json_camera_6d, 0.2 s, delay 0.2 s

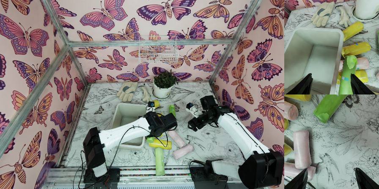R 324 178 812, -16 41 90, 81 -46 36, 79. L 24 146 754, -21 -6 98, 98 5 21, 66. Camera 883, -1 -63 -77
{"right": {"position": [0.324, 0.178, 0.812], "rotation": [-0.557, -0.789, 0.259, 0.814, -0.457, 0.359], "gripper": 0.079}, "left": {"position": [0.024, 0.146, 0.754], "rotation": [0.061, -0.997, -0.053, 0.976, 0.049, 0.214], "gripper": 0.066}}

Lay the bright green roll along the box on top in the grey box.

{"right": {"position": [0.326, 0.188, 0.803], "rotation": [-0.582, -0.753, 0.307, 0.800, -0.463, 0.383], "gripper": 0.078}, "left": {"position": [0.095, 0.198, 0.783], "rotation": [0.322, -0.935, 0.145, 0.890, 0.352, 0.291], "gripper": 0.066}}
